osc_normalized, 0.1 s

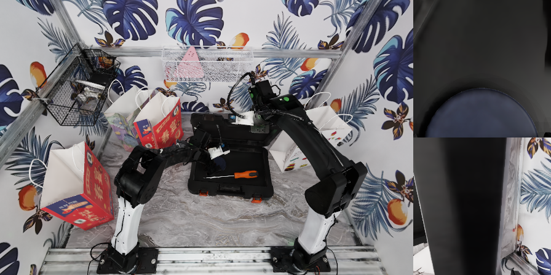R 446 -167 256, 55 -5 -83, 83 -6 55, 43. L 391 -24 36, 17 -62 -76, -96 -26 0, 93. Camera -73 44 808, 63 -2 -78, -1 -100 2

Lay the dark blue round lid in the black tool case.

[0.000, 0.000, 0.000, 0.000, 0.000, 0.000, 0.17, -0.014, 0.041, 0.050, 0.011, 0.011, 0.024, -1.00]
